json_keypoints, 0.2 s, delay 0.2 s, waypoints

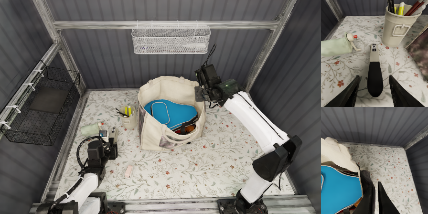R 420 -165 301, 72 -13 -69, -2 -99 16, 13. L 291 306 60, 83 -1 -56, -1 -100 0, 61. Camera -137 53 865, 64 -2 -77, -2 -100 0
{"right": {"points": [333.8, -149.7, 383.1, 420.1, -148.5, 298.1, 419.3, -181.0, 303.2]}, "left": {"points": [190.8, 307.2, 126.9, 290.3, 265.8, 60.4, 290.8, 346.9, 60.2]}}

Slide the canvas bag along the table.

{"right": {"points": [290.9, -163.5, 385.5, 374.3, -164.0, 298.6, 374.3, -183.9, 301.0]}, "left": {"points": [178.7, 307.5, 165.1, 277.5, 266.1, 97.3, 277.9, 347.8, 97.3]}}
